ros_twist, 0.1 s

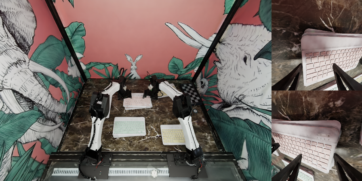R 466 -57 47, 7 36 -93, 0 -93 -36, 80. L 467 128 42, 14 -31 -94, 4 -95 32, 78. Camera -132 60 869, 64 -1 -77, 0 -100 1

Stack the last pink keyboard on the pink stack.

right_twist: {linear: {x: 0.000, y: -0.005, z: -0.005}, angular: {x: 0.00, y: 0.00, z: 0.00}}
right_gripper: {position: 0.080}
left_twist: {linear: {x: 0.000, y: 0.000, z: 0.000}, angular: {x: 0.01, y: -0.03, z: -0.02}}
left_gripper: {position: 0.077}
